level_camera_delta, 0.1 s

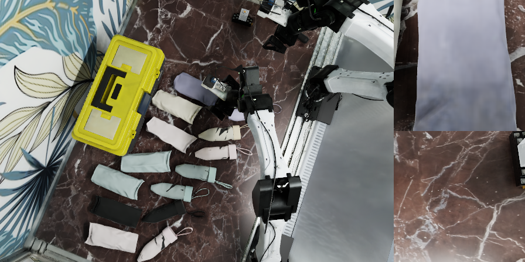R 239 765 402, -43 89 16, 41 4 91, 93. L 59 862 219, -58 77 26, 46 5 89, 93. Camera 909, 0 99 11, 100 0 0

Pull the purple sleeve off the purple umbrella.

R488484515507499507501 L502463502505499503501
